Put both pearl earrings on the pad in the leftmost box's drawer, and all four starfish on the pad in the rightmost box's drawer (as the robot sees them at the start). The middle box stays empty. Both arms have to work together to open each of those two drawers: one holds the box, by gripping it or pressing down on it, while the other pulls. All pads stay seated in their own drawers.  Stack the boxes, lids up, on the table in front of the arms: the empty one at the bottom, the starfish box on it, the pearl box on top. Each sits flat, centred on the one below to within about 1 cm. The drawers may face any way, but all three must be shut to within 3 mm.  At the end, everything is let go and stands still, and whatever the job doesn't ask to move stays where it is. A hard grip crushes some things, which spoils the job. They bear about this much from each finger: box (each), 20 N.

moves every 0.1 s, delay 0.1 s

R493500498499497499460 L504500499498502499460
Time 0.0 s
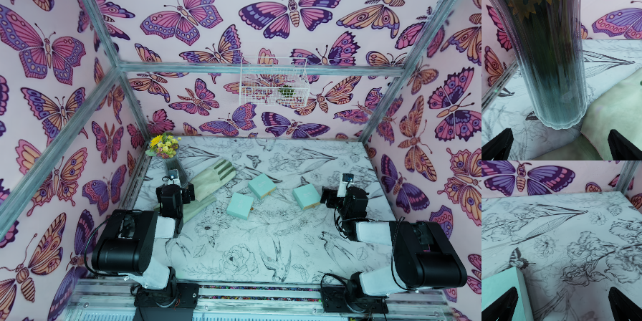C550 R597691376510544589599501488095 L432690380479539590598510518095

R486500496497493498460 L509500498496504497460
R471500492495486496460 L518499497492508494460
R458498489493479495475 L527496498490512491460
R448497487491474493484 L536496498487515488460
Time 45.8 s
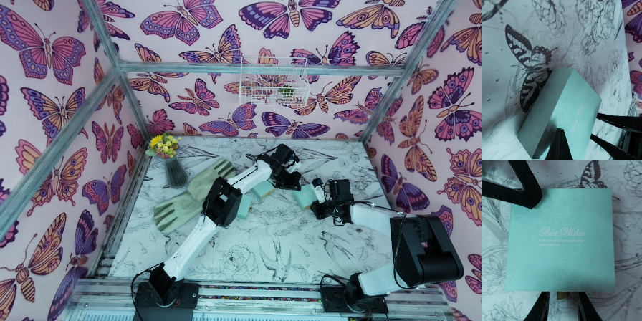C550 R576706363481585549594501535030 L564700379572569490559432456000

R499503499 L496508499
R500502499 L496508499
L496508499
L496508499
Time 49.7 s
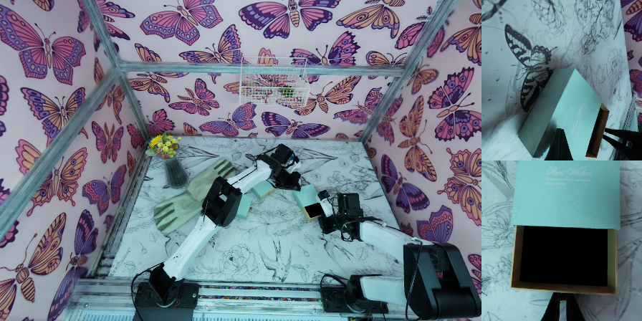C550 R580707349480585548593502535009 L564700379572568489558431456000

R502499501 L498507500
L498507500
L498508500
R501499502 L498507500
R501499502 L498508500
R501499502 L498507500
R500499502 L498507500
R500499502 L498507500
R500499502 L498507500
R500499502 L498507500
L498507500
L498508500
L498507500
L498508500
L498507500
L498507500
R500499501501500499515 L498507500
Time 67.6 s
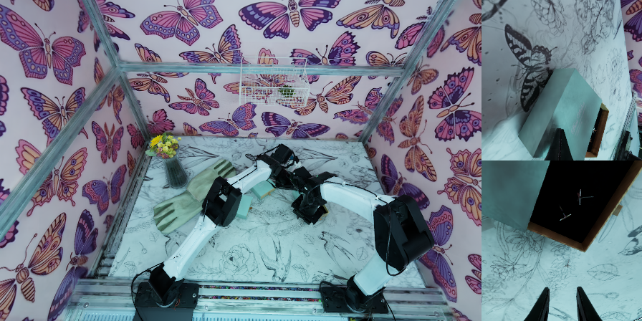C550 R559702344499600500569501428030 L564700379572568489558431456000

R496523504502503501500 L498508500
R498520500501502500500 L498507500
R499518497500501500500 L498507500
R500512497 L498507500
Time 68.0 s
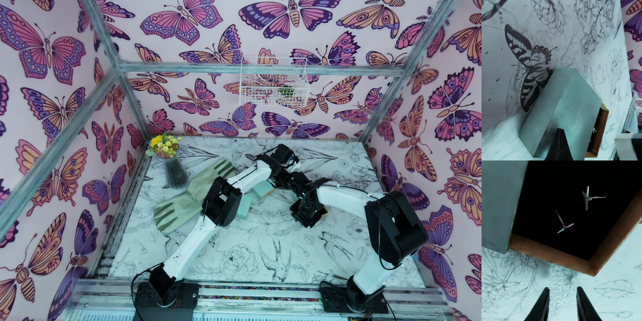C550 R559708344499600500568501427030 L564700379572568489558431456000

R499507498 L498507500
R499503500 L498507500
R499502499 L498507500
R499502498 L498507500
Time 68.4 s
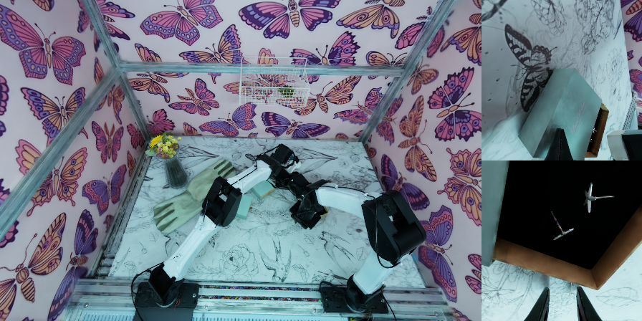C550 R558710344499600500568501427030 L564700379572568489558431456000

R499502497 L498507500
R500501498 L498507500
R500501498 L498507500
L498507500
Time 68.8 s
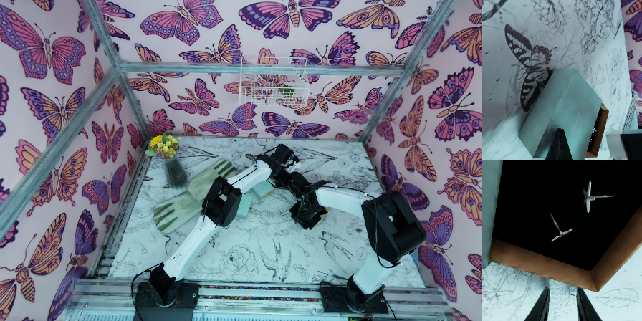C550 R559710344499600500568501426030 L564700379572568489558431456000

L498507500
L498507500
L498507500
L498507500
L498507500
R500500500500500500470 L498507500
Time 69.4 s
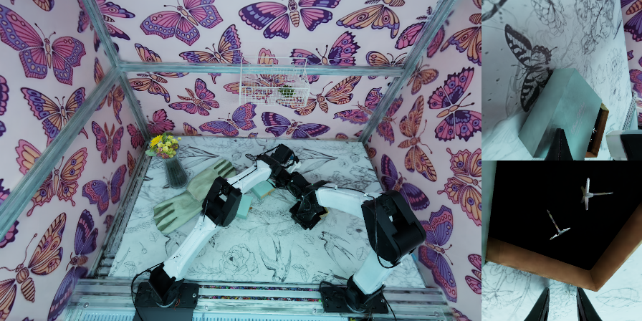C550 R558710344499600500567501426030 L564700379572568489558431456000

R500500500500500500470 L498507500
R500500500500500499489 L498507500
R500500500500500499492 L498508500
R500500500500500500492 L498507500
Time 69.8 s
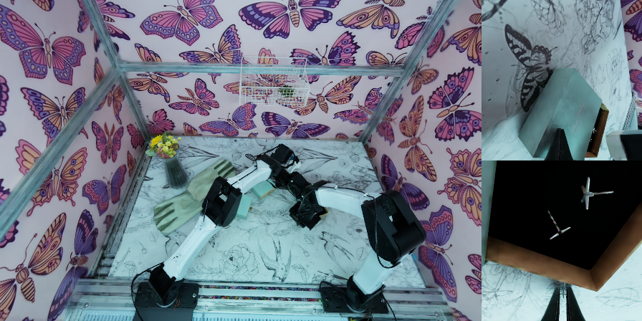C550 R558710344499600500568501426010 L564700379572568489558431456000

R501500500500500500492 L498507500
L498507500
L498507500
R501492500 L498507500
R501485500 L498507500
R501470500 L498507500
R499455503 L498507500
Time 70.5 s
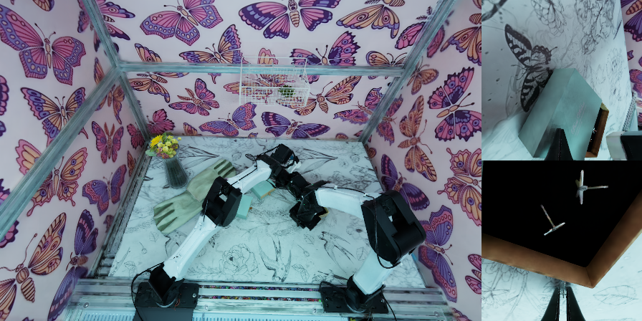C550 R559709342500600497568498426010 L564700379572568489558431456000

R505447511503504501492 L498507500
R514448514502507501492 L498507500
R533465522500515500492 L498507500
R548480530499521499492 L498507500
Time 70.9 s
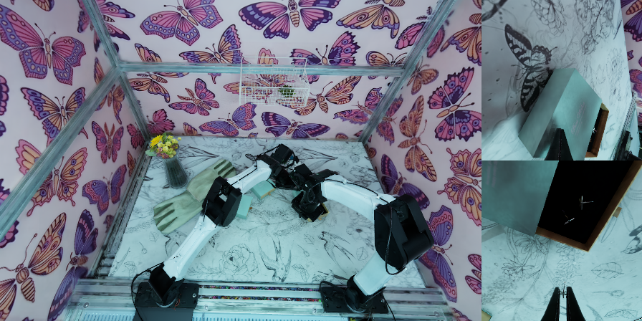C550 R561696348499600501563502422010 L564700379572568489558431456000

R550492537500522500492 L498507500
R544500541502520500492 L498507500
R527511528501513500492 L498507500
R515517516501507500492 L498507500
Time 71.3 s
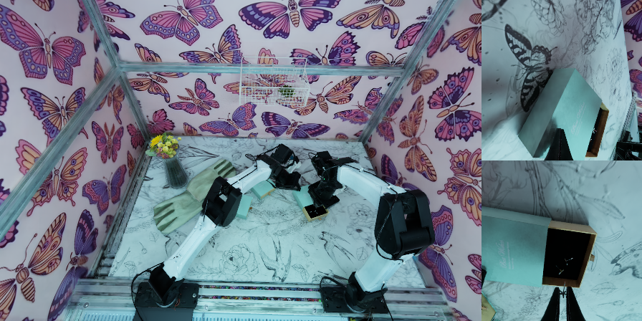C550 R577696359499600501543501410010 L564700379572568489558431456000

R505517508502503500492 L498507500
R502517504 L498507500
R501517501500501500492 L498507500
R501516500 L498507500
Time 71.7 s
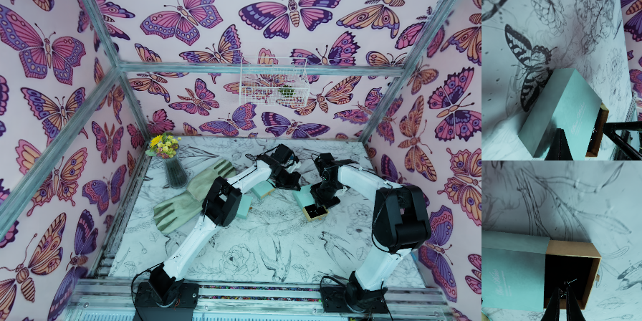C550 R578701359499600500541501409010 L564700379572568489558431456000

R501511501 L498507500
R501506501 L498507500
R501501504 L498507500
R501500503 L498507500
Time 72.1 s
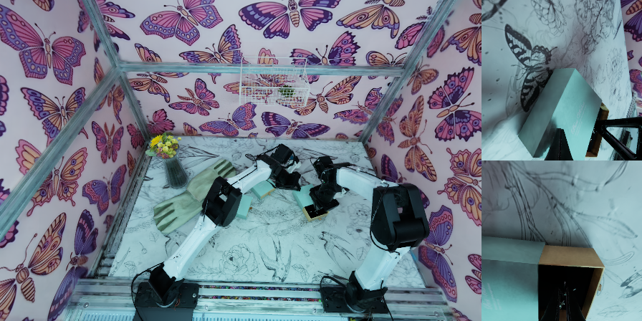C550 R578704359499600500541501409010 L564700379572568489558431456000

R501500502 L498507500
L498507500
L498507500
L498507500
L498507500
L498507500
L498507500
L498507500
L498499500
L498491500
R500500500499500500514 L490479497
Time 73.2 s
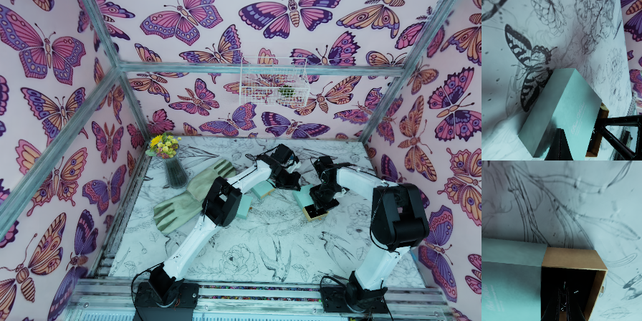C550 R579704359499600501540501409010 L563700379572569489559432456000

R500500500499500500510 L484467494
R500491500499500500508 L467467488
R500481501 L454467483
R492468499501494500500 L448465482505501495500
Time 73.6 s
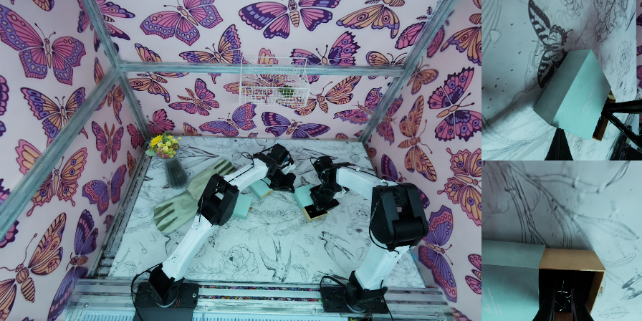C550 R579703360499600500540500409019 L549704373563576484568436464000

R485461494501488500500 L456452490511502488500
R466467485500473500511 L463442496516503484500
R448475478501460500511 L466440497518504482500
R437485474501451500506 L466443495517506482500
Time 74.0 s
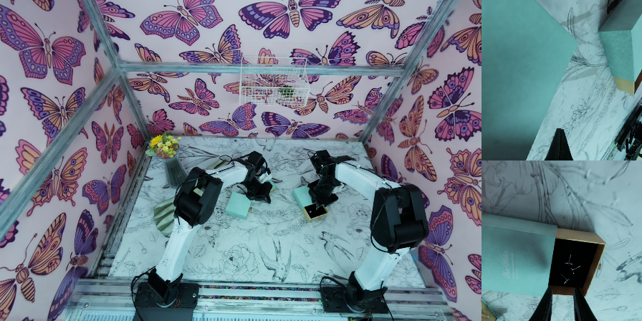C550 R570695358499600499557500418030 L526703366560578483572438469000

R435490473501447500500 L464449492516507483500
R436491476501446501500 L462453489515508484500
R436491479502445501500 L460456485514509485500
R435494480501445501500 L459458481513510485500
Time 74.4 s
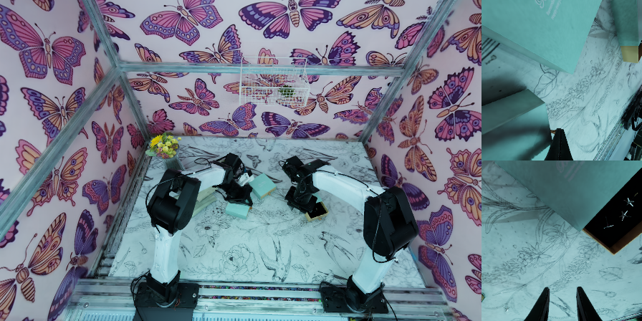C550 R548693350499600500591501459030 L506700359562577484569436466000

R435499478500445500500 L457460478512511486500
R437500476500443499500 L457462479512510487500
R438499475500441499500 L456464480511508488500
R436499479501442500500 L459466486511505488500
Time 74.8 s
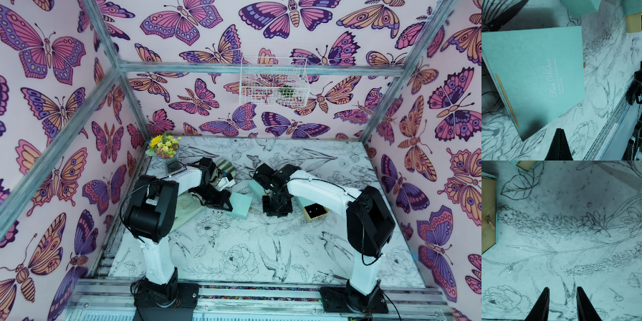C550 R525693344499600499599501514030 L485697352564575482566435463000

R435499483502445501500 L461468491512503489500
R449513487502458501500 L473471498512501489500
R464526489502469501500 L484472503512501490500
R485532492501481499500 L498474507512502491500
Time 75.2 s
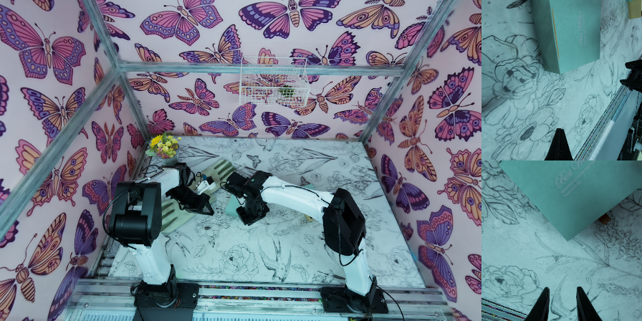C550 R507696339498600500582502557030 L470695348566573483565433465000

R493533497500489500500 L506475510512502492500
R498528498500494500500 L510476512512501492500
R497524499501496501500 L511476513512500492500
R498521498500497501500 L511476514512500492500
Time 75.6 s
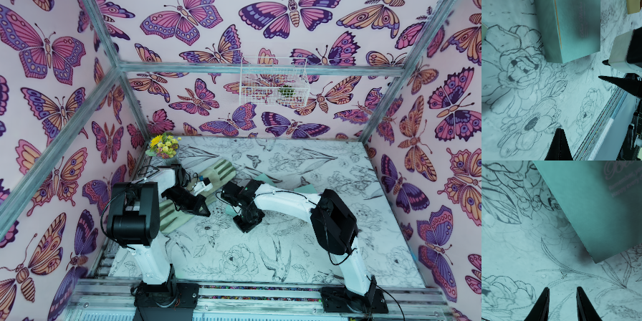C550 R507705338500600499578501562030 L469694347566573482564432463000

R500520497500497500500 L511476514512500493500
R500515497500497500500 L510479514511500493500
R499510498 L508485512508500495500
R498506498 L505491510505500496500
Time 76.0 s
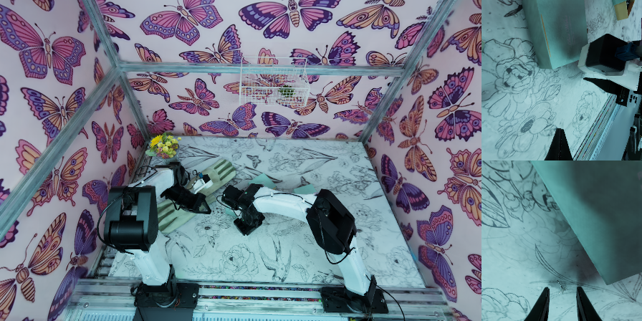C550 R507709338500600499578501563030 L471690348570570488561432459000

R498505498 L503495507503500498500
R499505498 L502498504
R499505497
R500504497
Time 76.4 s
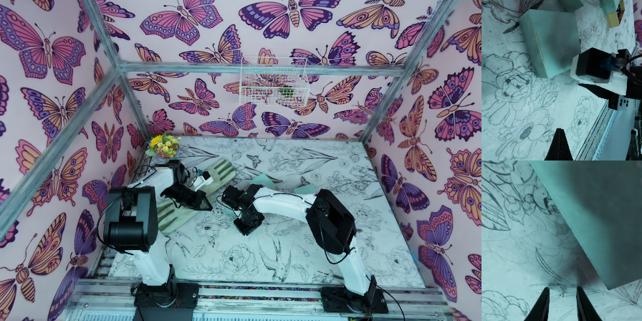C550 R507709338499600499577501563030 L471688350572569490559432457000

R500503498
hold
hold
hold
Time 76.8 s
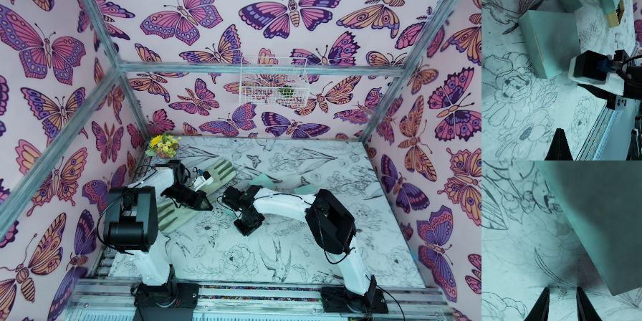C550 R507710338499600499577501564030 L472688350572569490559432457000

hold
R500500499499500500470
R500500499499500500470
R500500499499500500489
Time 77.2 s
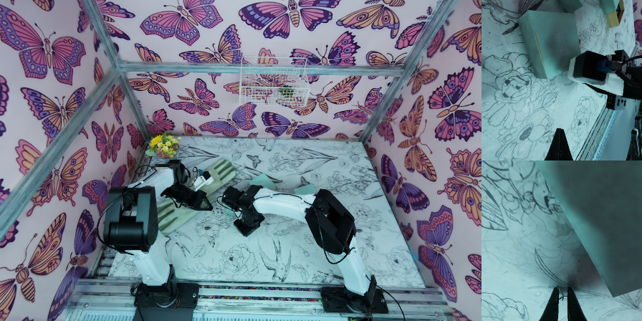C550 R507710338499600499577501564008 L472688350572569490559432457000

R500500499499500500493
R500500499499500500493
R500500499499500500493
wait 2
R500492500
R500484500
R499468500
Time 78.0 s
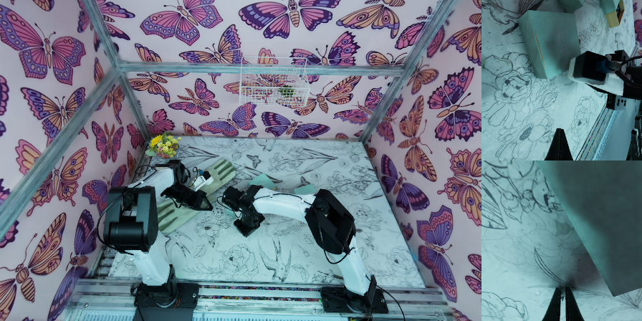C550 R508710338501600498577500564008 L472688350572569490559432457000

R498454501
R510451505501504501493
R523452507501508501493
R545462512501515501493
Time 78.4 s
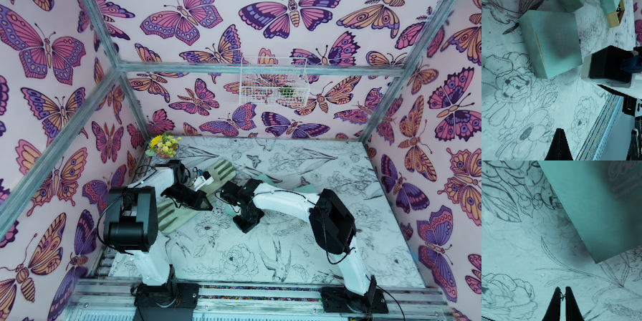C550 R509701338502600497577500564008 L471688350572569490559432457000

R561470519502521502493
R572479521502525502493
R571484523503526503493
R566486525505525504493
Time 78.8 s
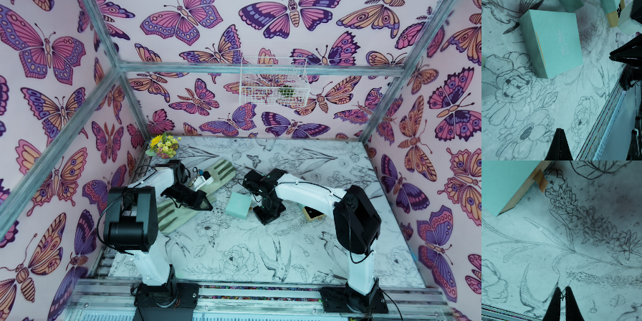C550 R532697343504600494590499544008 L471688350571569490559432457000

R563487526506525504493
R563487527506525504493
R564488527506524504493
R566489526506524503493
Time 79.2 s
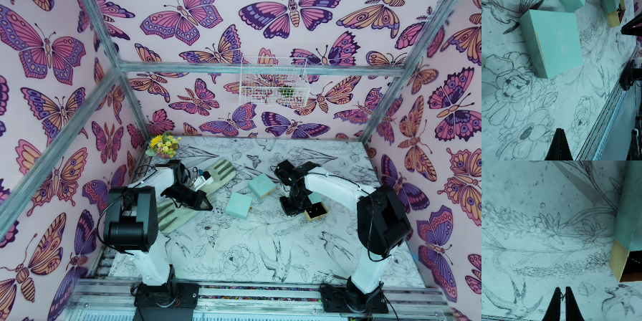C550 R555696350502600494598499517008 L471688350571569490559432457000

R566489526506523503493
R558490528508520503493
R551491530510518503493
R533501521509512502493
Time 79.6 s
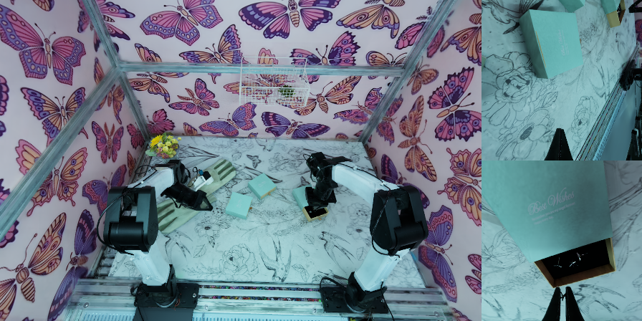C550 R577696357500600496600499491008 L471688350571569490559432457000

R520510512506507501493
R508515506504503501493
R502515504504500501493
R500514503503500501493
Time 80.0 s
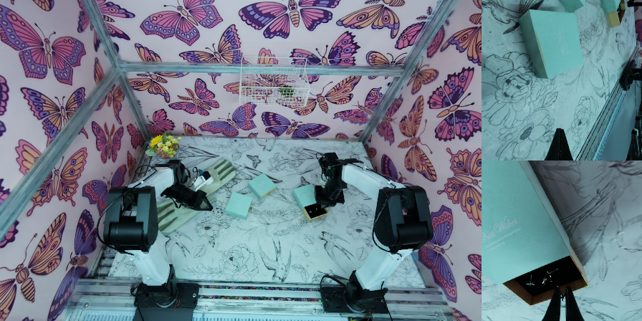C550 R582700358500600498599500485008 L471688350571569490559432457000

R501513501502500500493
R501508503
R501503503
R500500504
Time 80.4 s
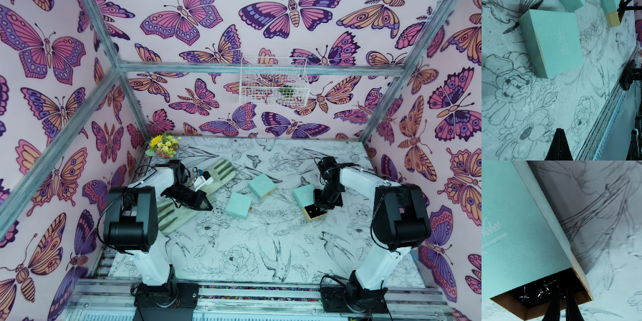C550 R582704358500600497599500485008 L471688350571569490559432457000

R500498504
R501498503
R501498502
R501498502
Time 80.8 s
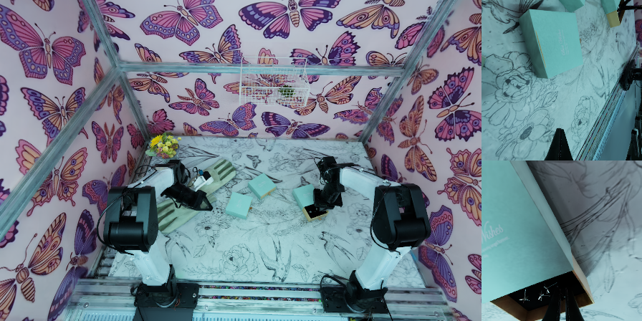C550 R582704358500600498599500485008 L471688350571569490559432457000

R501498502
R500497502
R501497501
R500497501
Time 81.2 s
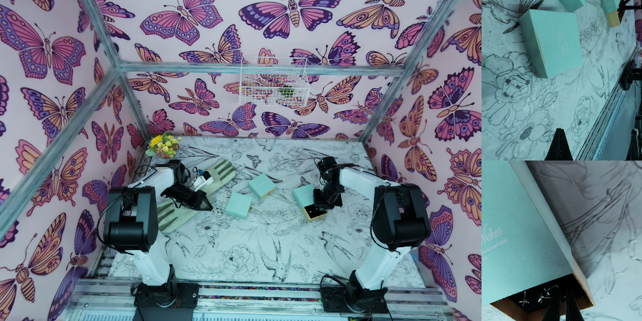C550 R582705358500600499599500485008 L471688350571569490559432457000

R500497500
R500496501
R500497501
R500497501
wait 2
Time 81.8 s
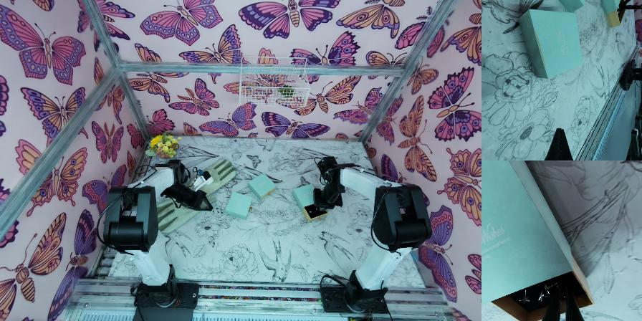C550 R582704358500600499599500485008 L471688350571569490559432457000

hold
R500500500500500500514 L507500503
R500500500500500500510 L515500506
R500492500500500500507 L533501513
R500483500 L545502521
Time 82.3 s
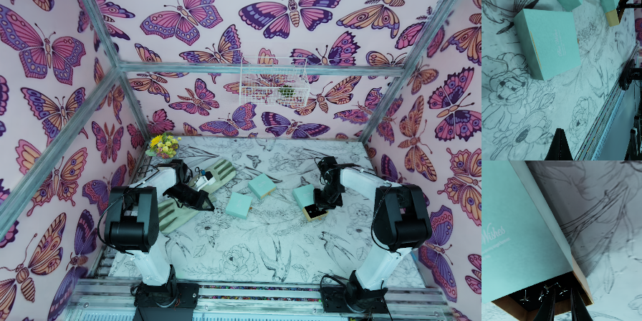C550 R582704358500600499599500485018 L476688350571569488559432456000

R500472498504498501500 L559503528
R500464497509496502500 L565503534501496499500
R500471492515492502529 L569502538502495499500
R499483487519489502529 L570502540502494499500
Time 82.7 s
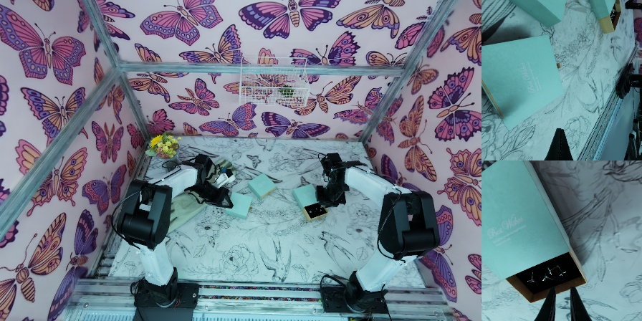C550 R583693358499600510599502487031 L497689355570570484558432455000

R499497484520486502516 L570502540502493499500
R497502491522485503500 L570502540502493499500
R494499501527483504500 L570502539502494499500
R493496508531482504500 L570502539502494499500
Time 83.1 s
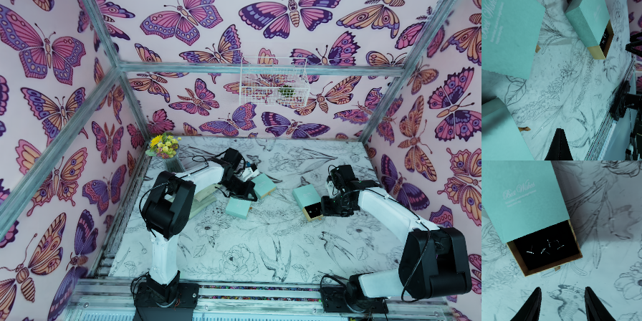C550 R583694348495596527600505500046 L521690363570570485558432456000

R491492510533481504500 L568504537501494500500
R489489512534480505500 L567505535499494501500
R488486514536480504500 L564507532498494502500
R488483516538480504500 L560509527497495503500
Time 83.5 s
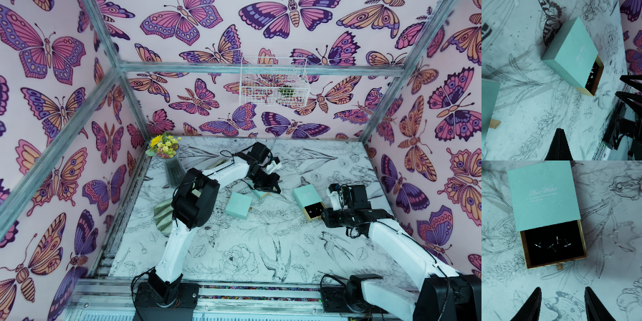C550 R582694346486584552598505518046 L545690373571569487558432456000

R492489516535485503500 L553509525500496501500
R496494517532489502500 L548508526503497499500
R495508517522493501500 L527517518502497500500
R492518517514494501500 L511525511500497501500
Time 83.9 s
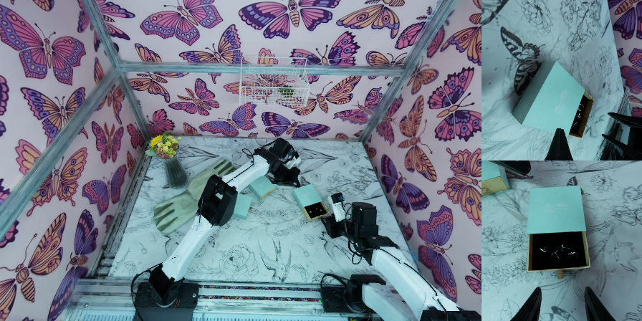C550 R582697345479569570596501528046 L564691379573567490556431454000

R491523514506495501500 L497530504498497503500
R492528508501496501500 L497528505
R493514507502496501500 L497527506500498501500
R493498510506497501500 L497523506501498500500
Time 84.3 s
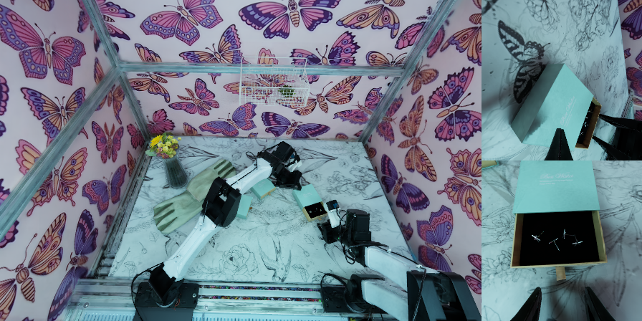C550 R582710345478573565596503529046 L563698377571570487559432457000

R493490512508497501500 L499517507
R494492509506497501500 L499512508
R495494507505497500500 L499508508503498500500
R495496505504497500500 L498509508503498501500
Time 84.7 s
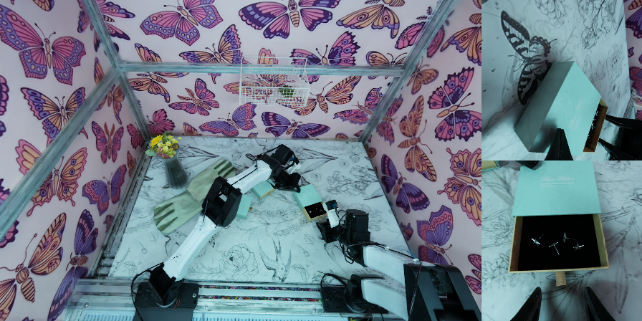C550 R582708347478570568596502529046 L563700377571569487559431458000

R495497504503498500500 L498509507502498501500
R496499502 L498508507502498501500
L498508507
L497508505
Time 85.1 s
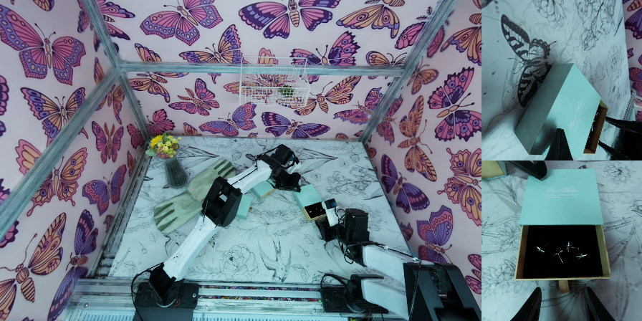C550 R580706348476567570595500532046 L563700378572568488558431457000

R501502499 L497508504
R501502499 L497508503
L496507502
L496508501
